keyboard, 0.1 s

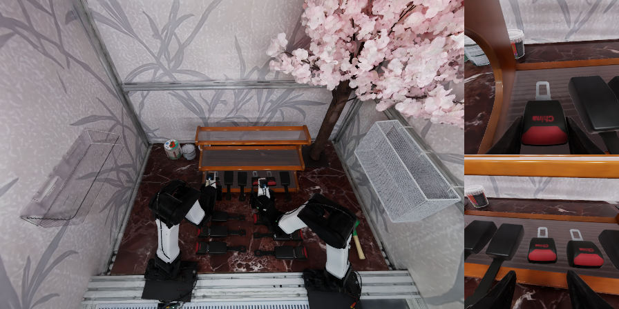R 119 842 471, -9 34 94, 100 0 10, 62. L -101 861 519, 8 35 93, 100 0 -9, 48. Camera 905, -1 77 63, 100 1 0

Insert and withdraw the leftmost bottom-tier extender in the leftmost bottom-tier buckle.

L> x37
